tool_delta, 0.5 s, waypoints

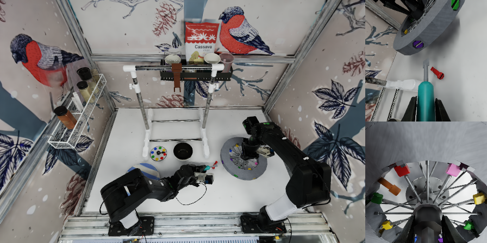R 341 763 395, -1 100 2, -14 2 -99, 32. L 122 797 333, 75 37 54, 17 68 -71, 21. Camera 894, 1 77 63, 100 -1 0

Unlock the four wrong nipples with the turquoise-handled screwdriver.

R499501500500500499468 L514486515505504502479
